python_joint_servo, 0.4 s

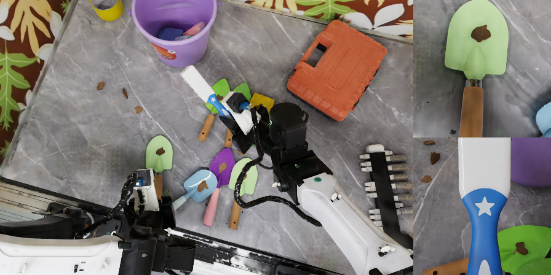R joints 32 98 52 14 -27 -16, 347 7 125, 40 77 -50, 89 -46 0, 22. L joints -83 81 45 -59 -38 -107, 125 126 80, 60 15 -79, 33 -94 7, 46. Camera 146 3 756, 21 6 -98, 25 -97 0
right.servo_j([0.552, 1.716, 0.903, 0.246, -0.467, -0.288])
right.gripper.move(0.022)
left.servo_j([-1.457, 1.420, 0.777, -1.029, -0.662, -1.861])
left.gripper.move(0.046)

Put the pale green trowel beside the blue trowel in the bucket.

right.gripper.move(0.000)
left.servo_j([-1.572, 1.491, 0.794, -1.147, -0.718, -1.994])
left.gripper.move(0.047)
